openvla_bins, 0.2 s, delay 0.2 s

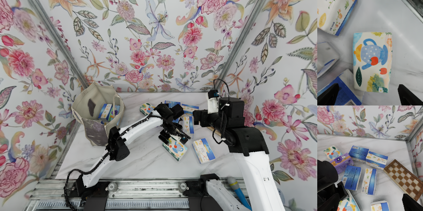R 217 34 564, -8 -24 97, 100 -7 6, 94. L 86 199 712, 29 73 62, -70 60 -39, 94. Camera 793, 0 -64 -77

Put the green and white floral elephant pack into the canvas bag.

128 128 128 128 128 128 255 128 129 129 128 127 128 254
